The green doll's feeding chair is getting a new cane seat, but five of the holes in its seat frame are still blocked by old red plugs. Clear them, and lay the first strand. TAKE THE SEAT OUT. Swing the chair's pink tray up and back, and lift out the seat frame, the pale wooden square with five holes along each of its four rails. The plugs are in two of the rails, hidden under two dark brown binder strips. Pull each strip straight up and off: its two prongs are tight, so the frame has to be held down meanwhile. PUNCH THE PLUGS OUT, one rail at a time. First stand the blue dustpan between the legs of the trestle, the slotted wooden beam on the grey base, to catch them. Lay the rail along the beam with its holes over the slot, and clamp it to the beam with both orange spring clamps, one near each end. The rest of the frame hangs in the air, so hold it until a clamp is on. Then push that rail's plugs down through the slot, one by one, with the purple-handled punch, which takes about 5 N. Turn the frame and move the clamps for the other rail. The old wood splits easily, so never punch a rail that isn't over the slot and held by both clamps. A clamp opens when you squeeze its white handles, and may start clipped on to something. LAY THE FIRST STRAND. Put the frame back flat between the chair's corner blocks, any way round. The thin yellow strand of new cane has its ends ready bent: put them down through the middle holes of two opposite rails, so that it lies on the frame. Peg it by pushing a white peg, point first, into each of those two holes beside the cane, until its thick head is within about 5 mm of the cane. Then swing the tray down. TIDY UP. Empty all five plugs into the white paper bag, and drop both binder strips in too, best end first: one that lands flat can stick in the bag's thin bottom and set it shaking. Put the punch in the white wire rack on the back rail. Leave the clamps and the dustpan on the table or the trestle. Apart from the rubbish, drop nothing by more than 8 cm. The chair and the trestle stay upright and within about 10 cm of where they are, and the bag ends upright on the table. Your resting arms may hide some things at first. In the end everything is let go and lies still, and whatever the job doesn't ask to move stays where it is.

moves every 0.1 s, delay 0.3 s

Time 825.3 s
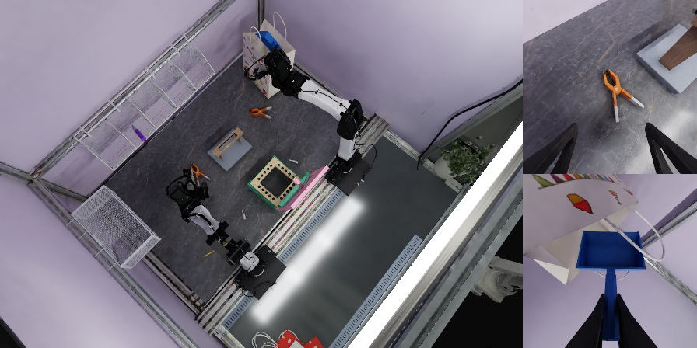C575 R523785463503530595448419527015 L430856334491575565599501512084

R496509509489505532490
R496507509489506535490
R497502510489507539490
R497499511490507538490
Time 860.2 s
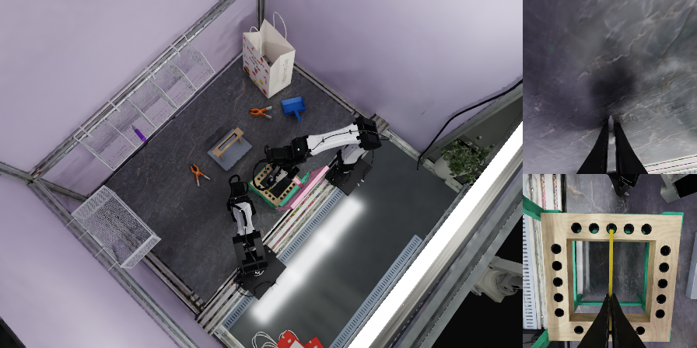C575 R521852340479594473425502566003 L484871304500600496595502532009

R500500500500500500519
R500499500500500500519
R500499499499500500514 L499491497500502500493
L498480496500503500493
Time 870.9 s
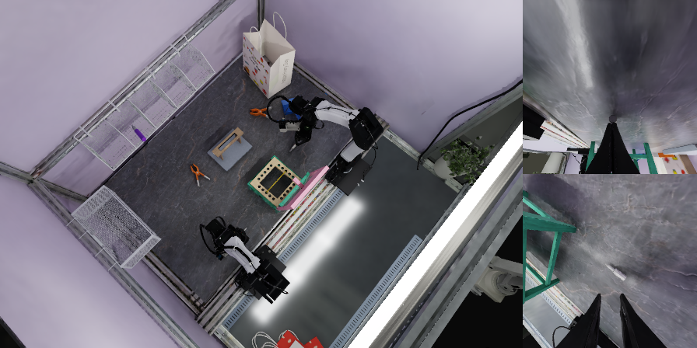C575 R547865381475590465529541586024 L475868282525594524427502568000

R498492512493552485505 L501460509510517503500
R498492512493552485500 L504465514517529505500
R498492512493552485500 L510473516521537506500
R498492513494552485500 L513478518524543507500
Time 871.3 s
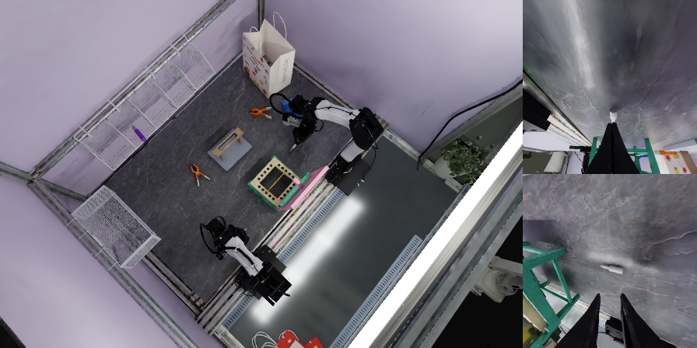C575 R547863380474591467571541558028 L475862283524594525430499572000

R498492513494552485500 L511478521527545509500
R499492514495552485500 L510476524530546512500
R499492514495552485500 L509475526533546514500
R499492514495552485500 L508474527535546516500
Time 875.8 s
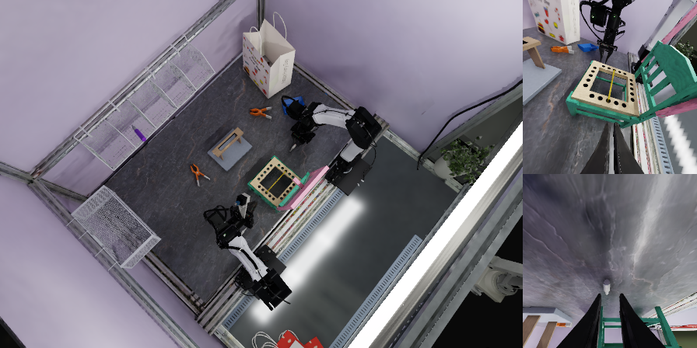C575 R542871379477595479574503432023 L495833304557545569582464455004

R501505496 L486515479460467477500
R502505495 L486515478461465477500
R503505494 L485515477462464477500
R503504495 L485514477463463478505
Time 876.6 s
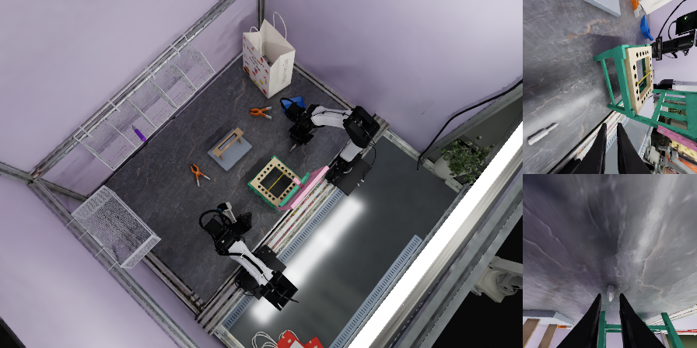C575 R541873379476595480573504432023 L488840297544568559555428542015

L484513475466458482500
L485513474466457482505
L485514473466456483505
L485514472466454484505
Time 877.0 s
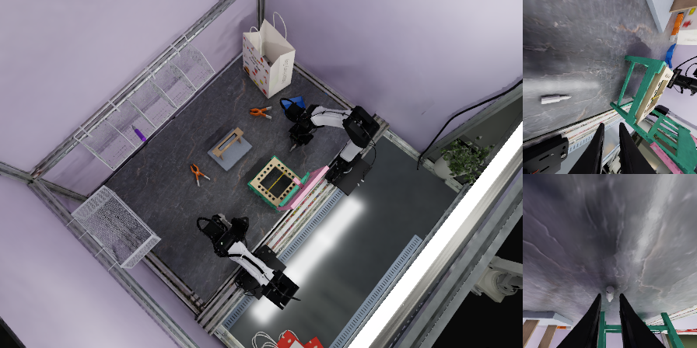C575 R541873379476595480573504432023 L484844292538577551520439577018

L484514472466454485500
L484514472467453487505
L484514471467453488500
L486512472470457490500
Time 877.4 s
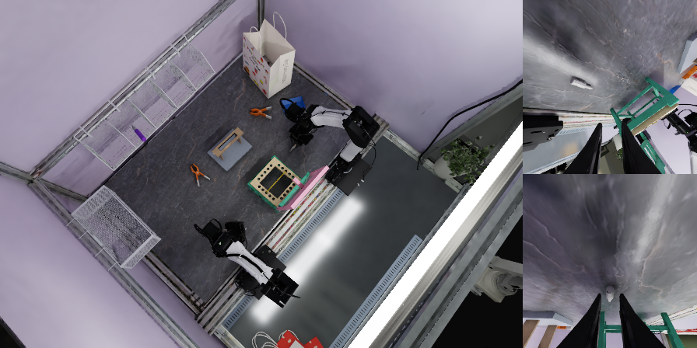C575 R541873379476595480573504432023 L479849288532585542479463591025

L487510473473461492500
L490506478478470495500
L492503482483478497500
L495500485487486499500
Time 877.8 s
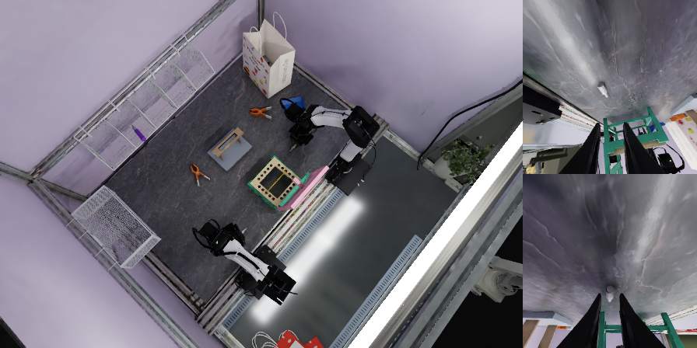C575 R541873379476595480573504432023 L474854283528591532442490581028

L497499487490491500500
L498498488492494500500
L498498489493495500500
L499498489493496500500
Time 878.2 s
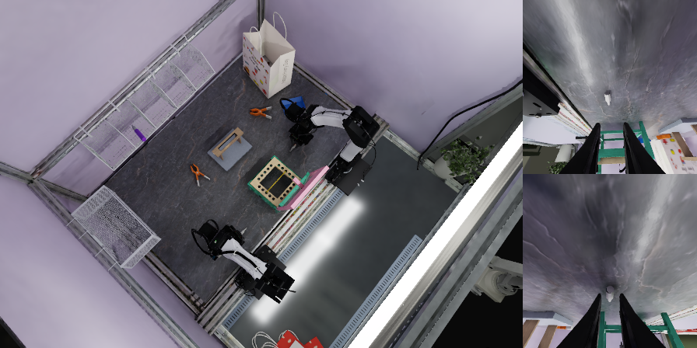C575 R541873379476595480573504432023 L472855281526593528430498571028

L499498491494497500500
L500499494496498500500
L501500496
L501500498
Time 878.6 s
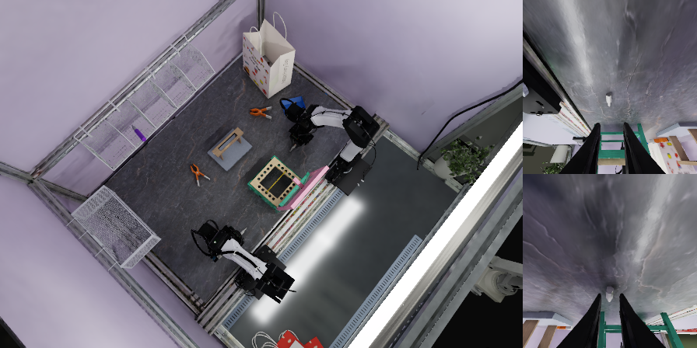C575 R541873379476595480573504432023 L472855279525594525428501569028

hold
hold
hold
hold
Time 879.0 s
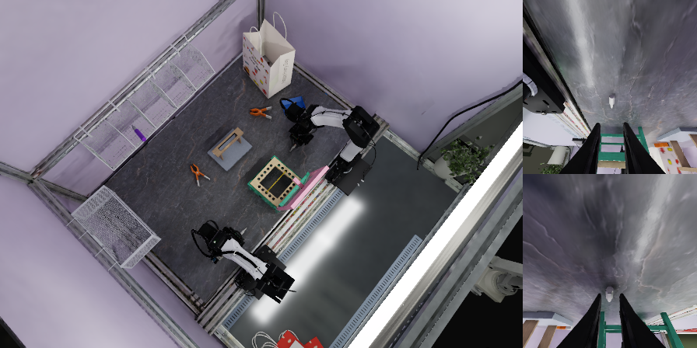C575 R541873379476595480573504432023 L472855278525594523427503568028

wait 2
R500502500
R500505500
R500507500
R499508500
R497507502
R496506503
R500500500500500500500
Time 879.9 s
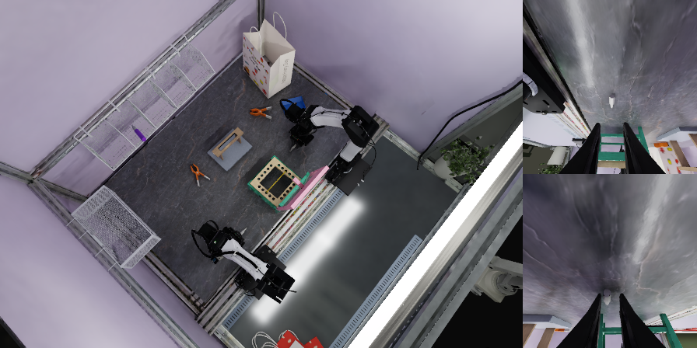C575 R542875378478595479573502432023 L472855278525594523427503568028

hold
R500499500
R500498500
R500497501
R501496501
R501496500
R499496501 L503512505
R497496501 L506520509
R497496502 L508523509
R496497503 L506521510500499499494
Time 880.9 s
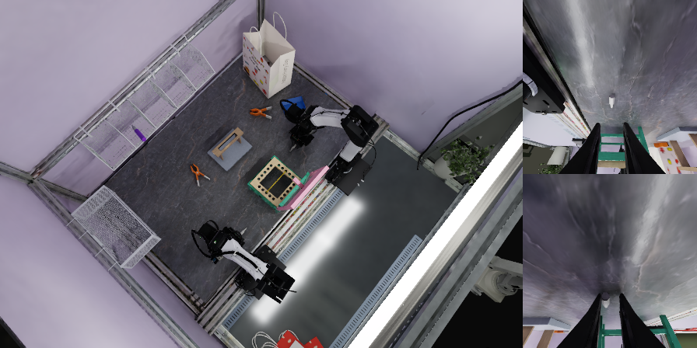C575 R542875378478595478573502432023 L472855278524594523427502568028

R495498504 L502519510500497500494
R495498504 L502517509
R494498504 L502515508
R494499504 L502512507
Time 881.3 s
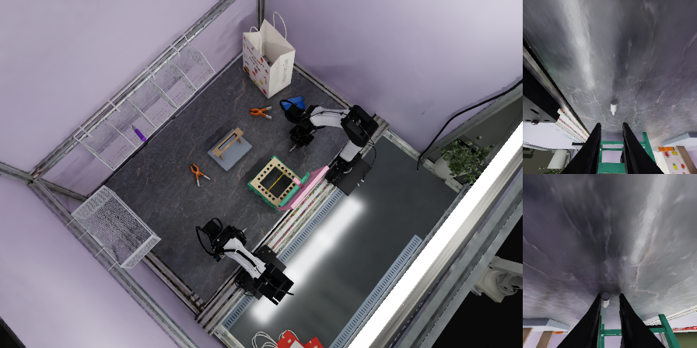C575 R542875377479595478573500432023 L474862280525594523428503569023

R494499504 L501509504
R494499504501500502495 L502509503
R495499505501500502495 L502510502
R495499504 L504512501
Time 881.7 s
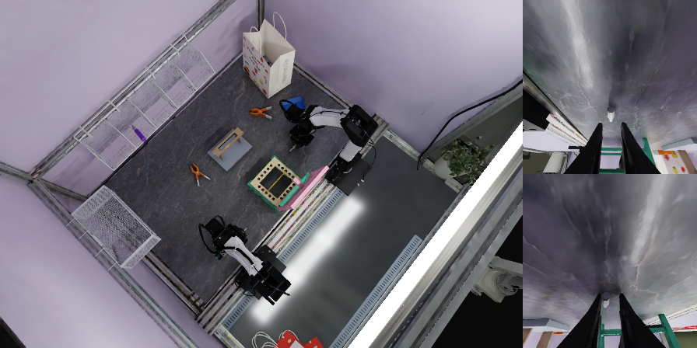C575 R542875377479595477573500432023 L475865282524594524427502568023

R496499503 L503511501
R496499502501499501495 L503508501
R497499502501500501495 L502505501
R499499501 L503504500
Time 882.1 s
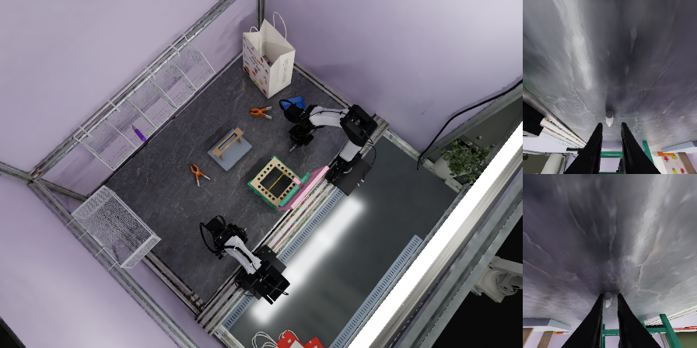C575 R542875378479595478573500432019 L475868283524594524427502568023

L503504499
L504504498
L504504498
L504503498
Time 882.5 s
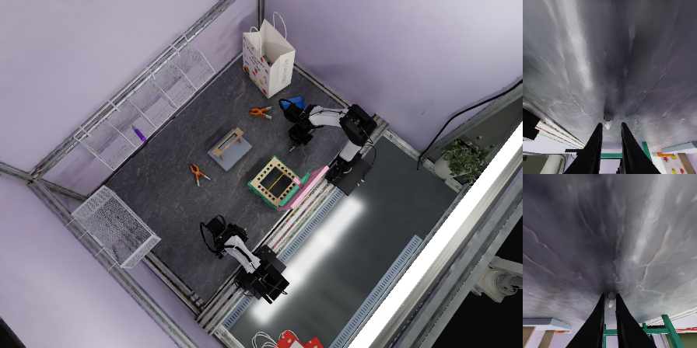C575 R541875378478595478573501432014 L475868283523594525426501568023

L502501499
hold
hold
hold
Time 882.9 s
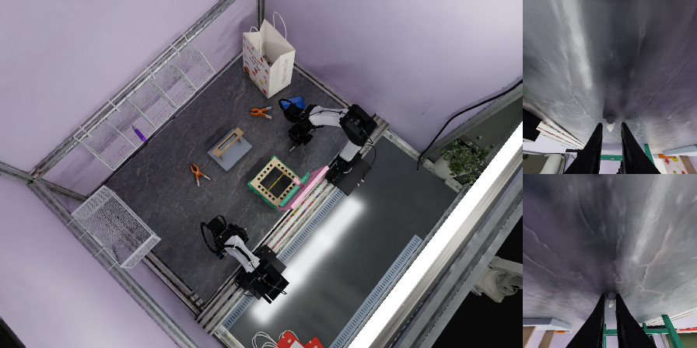C575 R541875378478595478573501432014 L476869283525594523426502568023

R500499500500500500487
R500499499500500500487
R500499499500500500493
R501499500500500500493
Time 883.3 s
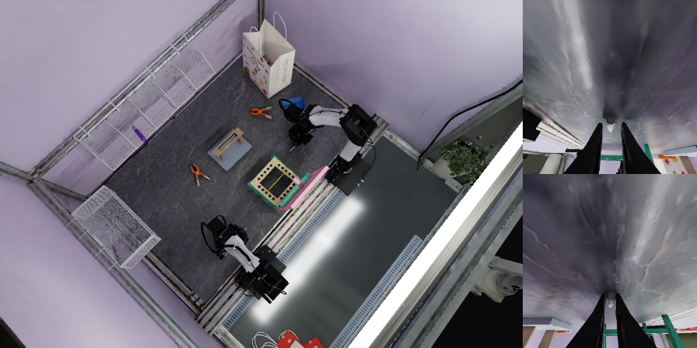C575 R541875379478595478573502432009 L476869283525594523426502567023

R501500500500500500493
hold
hold
hold
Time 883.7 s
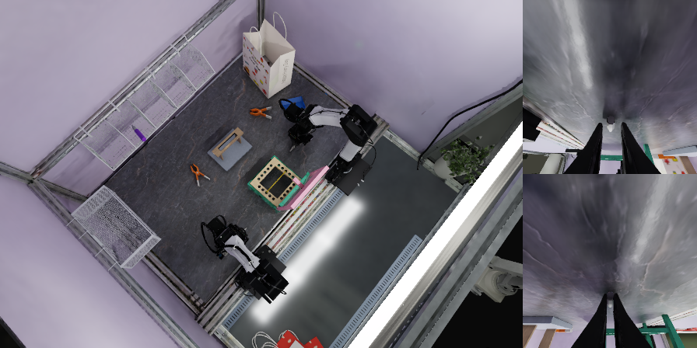C575 R541875379477595479573502432009 L476869283525594523426502567023

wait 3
L500502500
L500505500
L500507500
L500508501
L499508501
L498508502
L500500500500500500500
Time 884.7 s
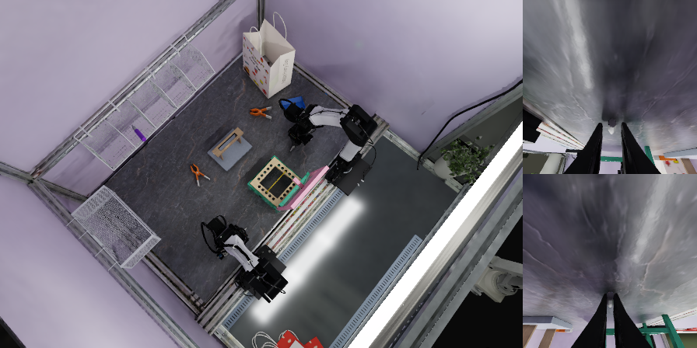C575 R541875379477595479573502432009 L476870282526594522426504567023

L500500500
L499499500
L499498501
L499498501
R500487500 L498500501
R500474500 L496501501
R498462498500493504493 L496501501501500501495
R495456498500486509493 L497501501501500501495
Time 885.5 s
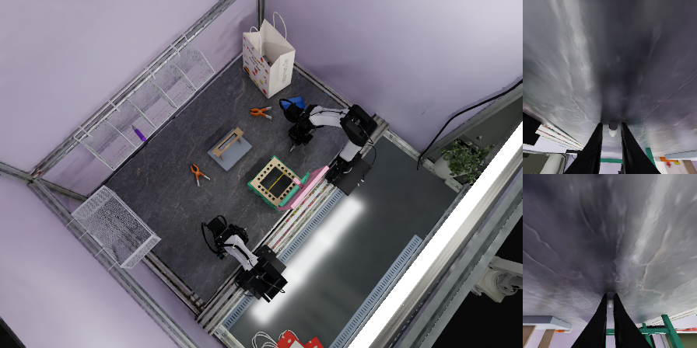C575 R541875378478595478573501432009 L476871282526594522426504568023

R496465492500475514493 L498501501501500501493
R498475486500466518493 L498501501501500501495
R498481484501461521493 L498501501501500501493
R495482484502458524493 L498501501
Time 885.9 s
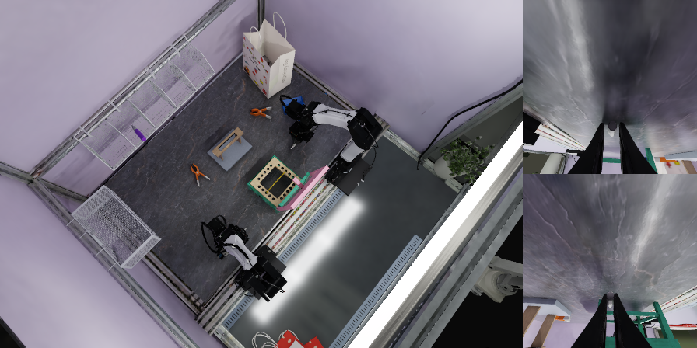C575 R541864378474594477580507440009 L476871283526594522426504568016

R494482483504458527493 L498501500501500501489
R494483482504457528493 L499501500501500501491
R494483482506458530493 L499501500500500501493
R494483483506459531493 L499501500500501501493
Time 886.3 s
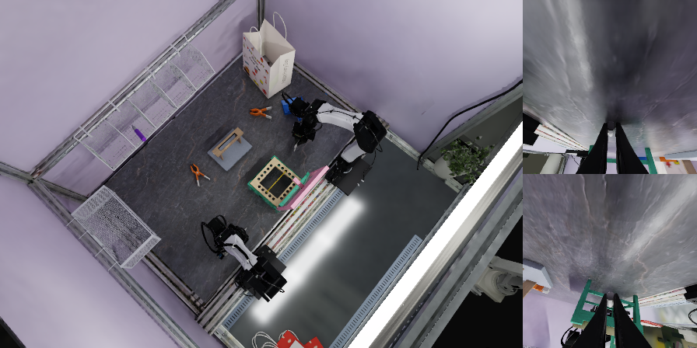C575 R542859373467589468593525474009 L476871283526594522426504568008

R494483483508460533493 L499501500500501500493
R493482483508460534493
R492481482510461536493
R491480483510462537493
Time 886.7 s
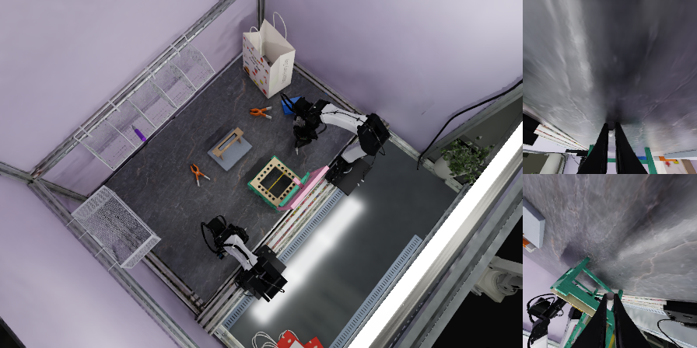C575 R543855369459581458586550512009 L476871283526594523426504568008

R492480483511464538493
R492480484512465539493
R492480483513466540493
R492479483514467541493
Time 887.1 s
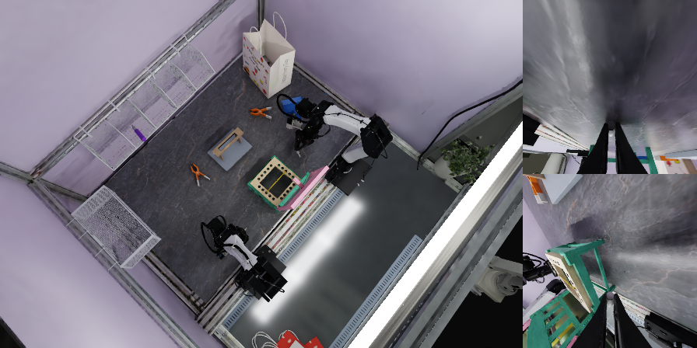C575 R543852366452572450556569546009 L476871283526594523427504568008

R491478482514468542493
R491477482514469542493
R491477482515471543493
R492477483515472544493
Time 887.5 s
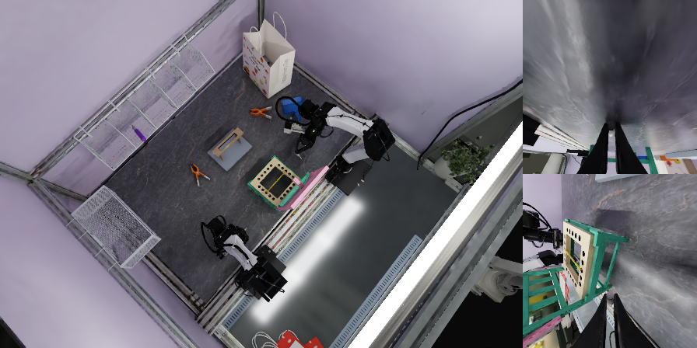C575 R541849362447563443513572568009 L476870283526594523427504568008

R492477483516474545493
R491476484517475546493
R491476484517477547493
R491475484518478547493
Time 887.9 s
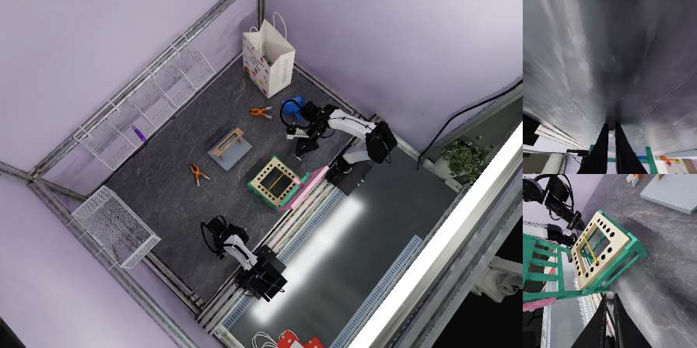C575 R539846359443553437470558576009 L476870283526594523427504568008

R491477486515481542493
R492479488513484537493
R492482492509489529493
R494485494506492522493
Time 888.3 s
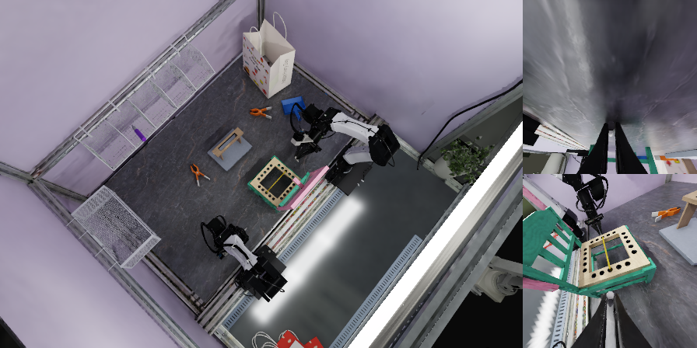C575 R537842355439543433437525574009 L476871283526594523427504568008

R495487496502495516493
R495489497500496511493
R496491497498497508493
R496492497498498506493
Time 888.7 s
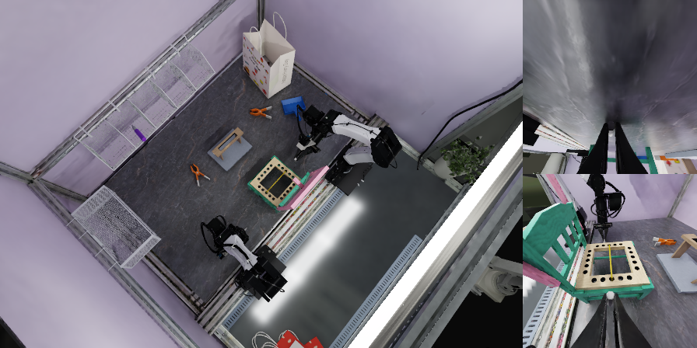C575 R535839354437537432428504569009 L476871283526594523427504568009

R496492498497498505493
R497494498497499504493
R498496499498500502493
R499497500
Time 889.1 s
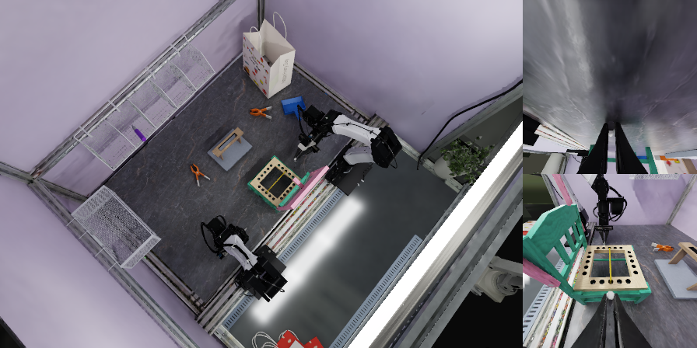C575 R534838353436534431426500567009 L476871283526594523427504568009

hold
hold
hold
hold
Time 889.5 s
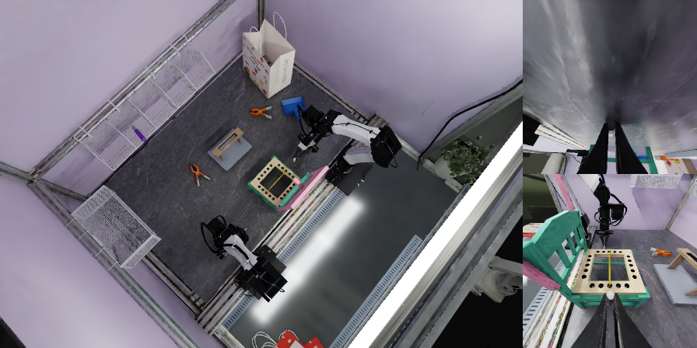C575 R533837353436532430426498567009 L476871283526594523427504568009

R494502493 L500488499
R488504487499500498493 L500475499
R483505483 L501463503504507501493
R477505487 L503454507509514502493
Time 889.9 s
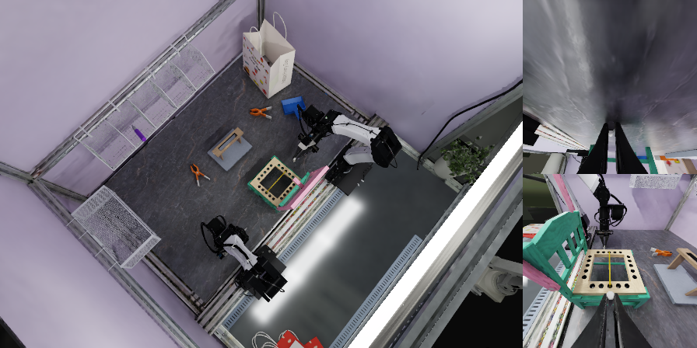C575 R533837353436532430426499567009 L476870283526594523427504568009

R476506495501505499493 L509461509514525503493
R477505500502506500493 L515470510517533503493
R481505506503506501493 L517477513521538504493
R485507507504505501493 L516477516524541505493
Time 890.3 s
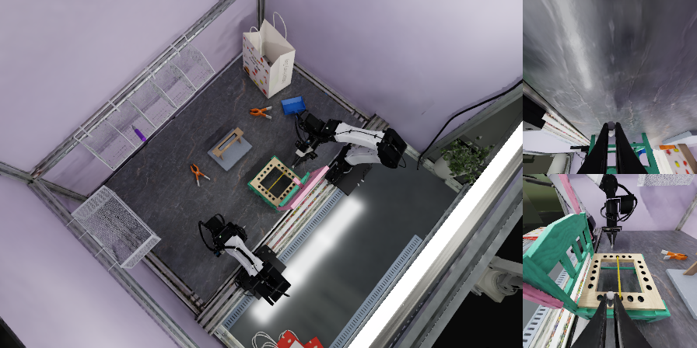C575 R531839343441530425422504563009 L474860285523593527434494575009

R489507507504504501493 L513475520527542508493
R492506506504504501493 L513474521529542510493
R493504506504503501493 L512472523531542512493
R494504505504503501493 L512471524532542513493
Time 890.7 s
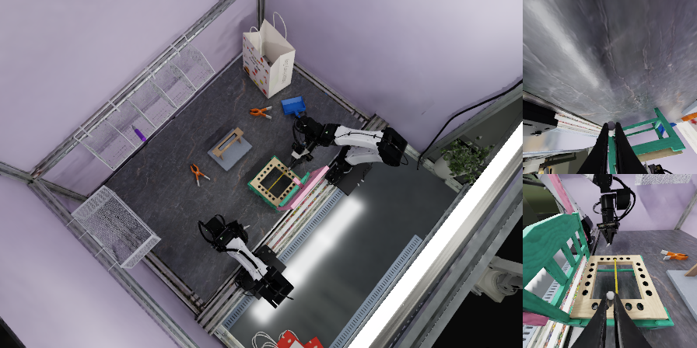C575 R528840343439530427424504565009 L479856288531589533466478591009

R494503505504503501493 L511471524533541515493
R495503505504503501493 L511470524534540516493
R496503505503502501493 L511470525535539517493
R497502503 L510469526537539518493
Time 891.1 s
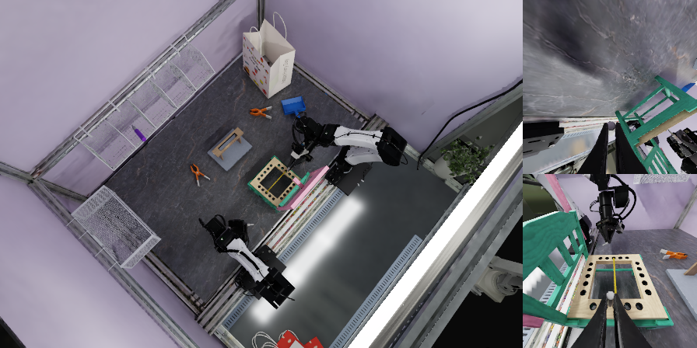C575 R527840344438530427425504566009 L484852291538583541505454588009

R498502502 L509469527538538519493
L509468527539538520493
L510468527539537521493
L510468526540536521493
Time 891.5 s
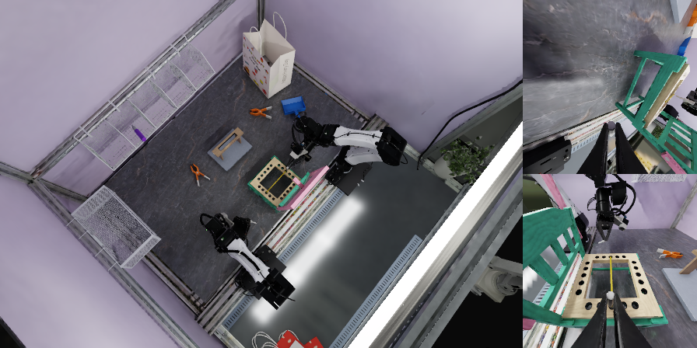C575 R526841345437532429426502567009 L488848295543576549540435564009

L510467526541535522493
L509467526542534522493
L510467526543533522493
L510466526544532522493
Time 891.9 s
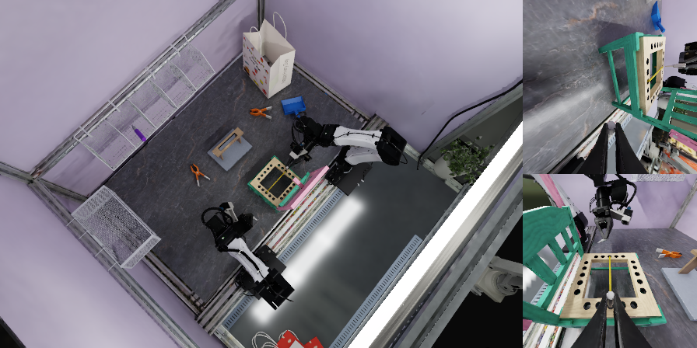C575 R526841345437532429426502567009 L491844298548567556568431525009

L510466525545531523493
L511466524545531523493
L511466523545529523493
L511466523545528522493
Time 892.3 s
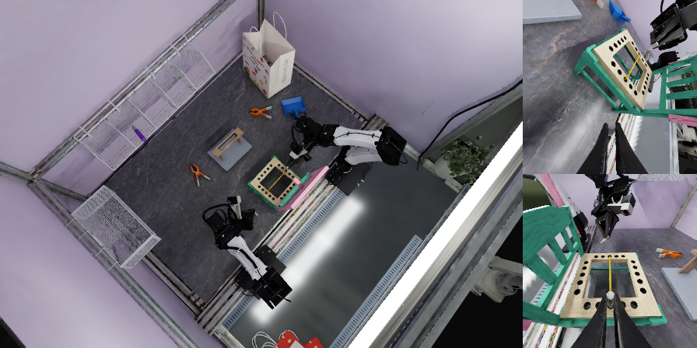C575 R526841345437532429426502567009 L494840302554557562581445481009

L510467520542524520493
L509469518538521517493
L507472514530516512493
L506476510523512508493
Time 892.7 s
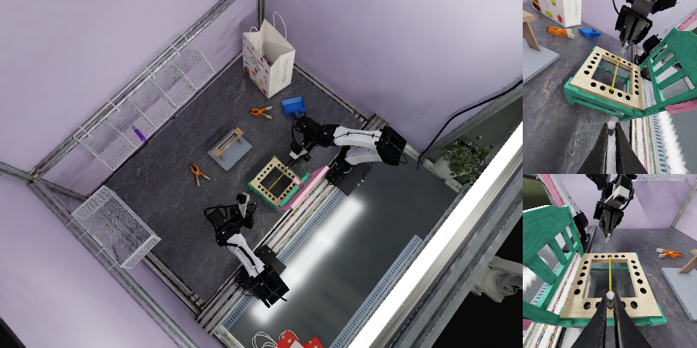C575 R526841345437532429426502567009 L496837306560547565580474445009

L505479507517509504493
L505480506513507502493
L505482505510505500493
L505482504509505499493
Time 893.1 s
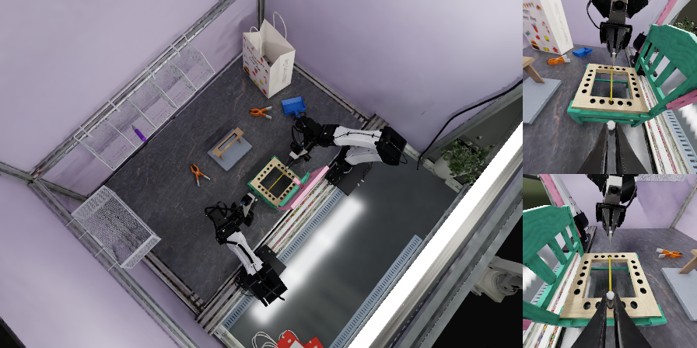C575 R526841345437532429426501567009 L497835308562541567575494434009

L505482504508504499493
L504484503507504499493
L502487503505502499493
L501491502503501500493
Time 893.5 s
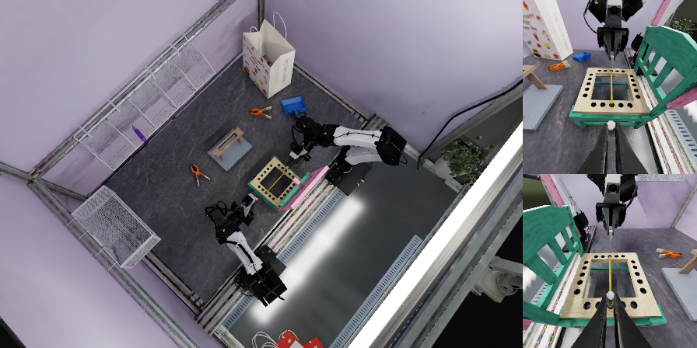C575 R526841345437532429426501567009 L497834308564538567573497432009

L501496500
L500499500
hold
hold
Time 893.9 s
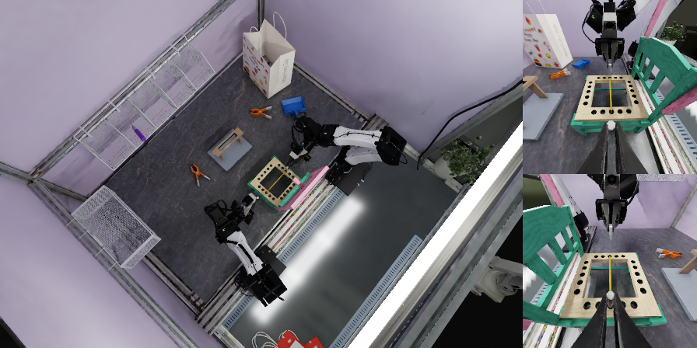C575 R526841345437532429426501567009 L498831309565534567572501430009

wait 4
R500502501 L507503507
R499504503 L514504514498499499493
R499505503 L518506519
R499505502 L515509520498496500493
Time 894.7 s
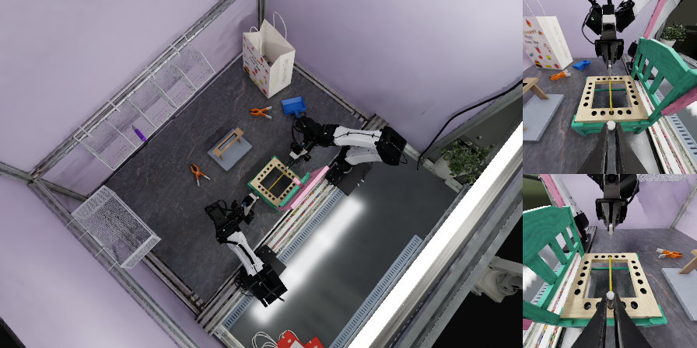C575 R526841345437532429426502567009 L498831310566534567571500430009

R500503501 L506508518499494500493
R499503501 L501508516500493501493
R499504501 L500509514500494501493
R499507502501502500493 L500512510500495501493
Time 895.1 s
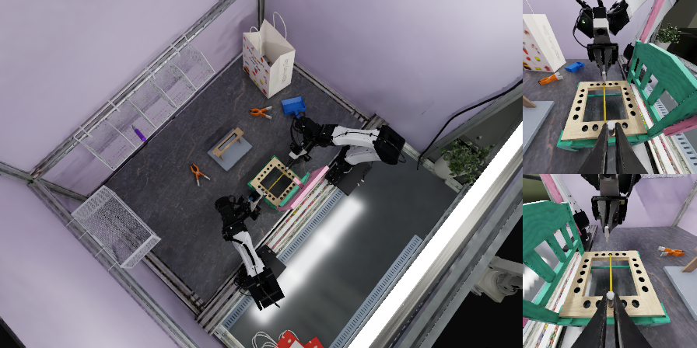C575 R526843345438532429425503566009 L506831314569534564569498427009

R500509502 L498516507499496501493
R500511503501502498493 L496515504499496501493
R500513503501503496493 L496512503499497502493
R500513504501503495493 L497509502500497502493
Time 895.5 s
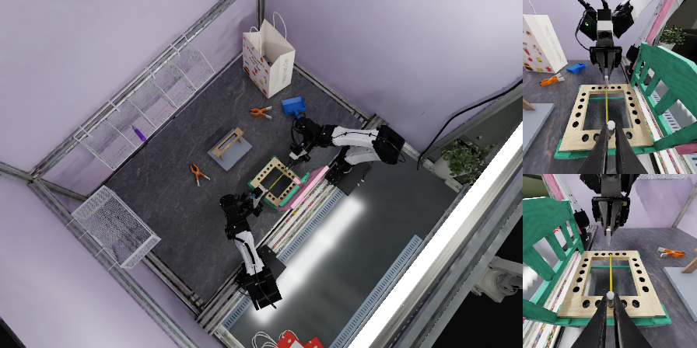C575 R526844345437531429425501566009 L507832317567533566571498429009

R501514504501504495493 L497509501500497502493
R501516505501505494493 L498509501
R501517505502505494493 L498509500
R501515505502505493493 L498507500
